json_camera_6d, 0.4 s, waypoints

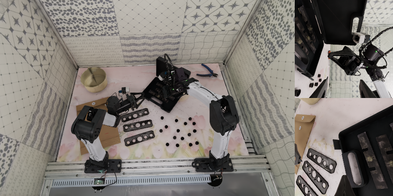R 82 -29 1014, -65 21 73, 69 -25 68, 0. L -31 -7 963, 86 -44 25, -2 -53 -85, 50. Camera 977, -2 -51 -86
{"right": {"position": [0.082, -0.029, 1.014], "rotation": [-0.326, -0.945, -0.019, 0.690, -0.251, 0.679], "gripper": 0.000}, "left": {"position": [-0.031, -0.007, 0.963], "rotation": [-0.505, -0.728, 0.463, -0.019, -0.526, -0.850], "gripper": 0.050}}

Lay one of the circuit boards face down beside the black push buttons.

{"right": {"position": [0.092, -0.032, 1.034], "rotation": [-0.572, -0.815, -0.092, 0.656, -0.522, 0.545], "gripper": 0.014}, "left": {"position": [-0.031, -0.007, 0.963], "rotation": [-0.506, -0.729, 0.462, -0.018, -0.526, -0.850], "gripper": 0.050}}
